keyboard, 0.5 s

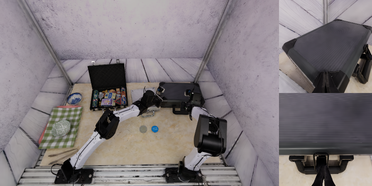R 328 785 561, 4 74 68, 100 -2 -5, 0. L 173 771 629, 75 28 60, 62 1 -79, 0. Camera 884, 0 76 65, 100 0 0

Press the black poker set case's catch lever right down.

-
